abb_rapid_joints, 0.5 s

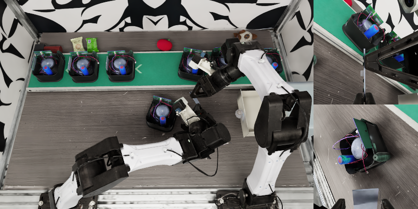R joints 7 117 95 -74 -44 -34, 355 -146 136, -15 69 -71, 55 -53 -64, 37. L joints -71 127 89 -6 -56 -83, 307 -151 122, 92 -11 -39, 19 -73 65, 1. Camera -17 -20 881, 41 2 -91, -1 -100 -2
T_ROB_R: MoveAbsJ [6.9,116.7,95.5,-74.3,-44.4,-33.6], vmax, fine, tool0;
T_ROB_R: g_MoveTo 36.7;
T_ROB_L: MoveAbsJ [-70.5,126.6,89.0,-5.6,-55.8,-83.4], vmax, fine, tool0;
T_ROB_L: g_MoveTo 0.9;

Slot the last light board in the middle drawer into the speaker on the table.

T_ROB_R: MoveAbsJ [3.8,117.5,100.6,-82.1,-43.9,-38.0], vmax, fine, tool0;
T_ROB_R: g_MoveTo 36.3;
T_ROB_L: MoveAbsJ [-64.2,107.7,69.6,-6.1,-38.9,-65.4], vmax, fine, tool0;
T_ROB_L: g_MoveTo 0.0;
